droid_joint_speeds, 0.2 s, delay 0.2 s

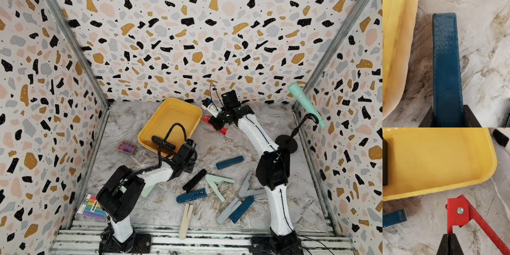R joints 21 136 128 -50 -22 -28, 527 -45 158, 36 52 -77, 82 -58 -1, 2. L joints -37 105 57 -8 -11 -14, 359 68 50, 56 -19 -81, -33 -94 0, 26. Camera -90 33 986, 57 2 -82, 2 -100 -1

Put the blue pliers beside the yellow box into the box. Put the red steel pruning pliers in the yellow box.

[0.00, 0.00, 0.00, 0.00, 0.00, 0.00, 1.00, 0.00, 0.05, 0.01, -0.01, -0.01, -0.02, 1.00]
